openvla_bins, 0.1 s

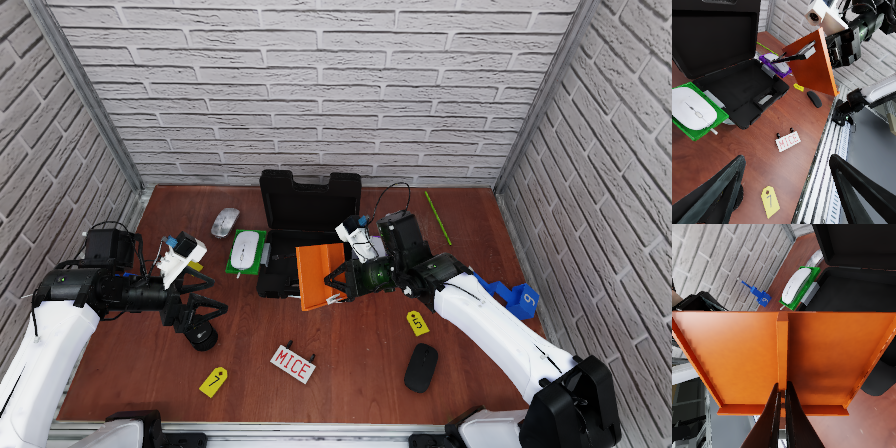R -9 111 750, -81 18 55, 56 -1 83, 6. L -230 133 703, 79 13 59, 51 39 -77, 91. Camera 881, 2 -63 -77

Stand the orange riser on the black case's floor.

125 122 133 126 142 127 0 116 126 129 137 120 122 255
